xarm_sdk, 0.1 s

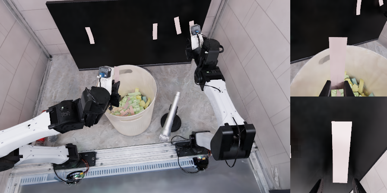R 407 -314 356, 99 -1 -11, 2 -96 29, 41. L 203 43 351, 87 -38 -31, -40 -92 -1, 17. Camera -181 -44 881, 51 -3 -86, -10 -99 -2
right.set_servo_cartesian([406.6, -313.9, 355.6, 110.0, -72.0, 70.2])
right.set_gripper_position(375)
left.set_servo_cartesian([202.9, 43.1, 351.4, -177.8, -71.9, -25.7])
left.set_gripper_position(157)

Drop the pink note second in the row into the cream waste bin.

right.set_servo_cartesian([407.5, -312.9, 368.3, 105.2, -72.3, 74.8])
right.set_gripper_position(374)
left.set_servo_cartesian([199.2, 50.9, 344.6, -176.1, -70.9, -26.9])
left.set_gripper_position(2)
